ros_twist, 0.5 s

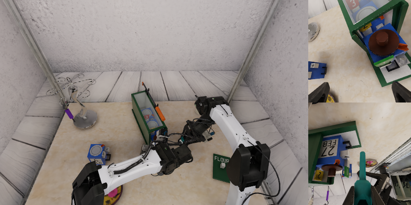R 318 -161 192, -18 55 -81, -98 -17 10, 23. L 294 -16 161, 70 25 -67, -1 -93 -37, 94. Camera -75 5 863, 69 -4 -72, -4 -100 2

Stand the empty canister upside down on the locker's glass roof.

right_twist: {linear: {x: -0.033, y: 0.081, z: -0.008}, angular: {x: 0.00, y: -0.02, z: 0.09}}
right_gripper: {position: 0.000}
left_twist: {linear: {x: 0.006, y: 0.187, z: 0.004}, angular: {x: 0.85, y: 0.98, z: -0.81}}
left_gripper: {position: 0.094}
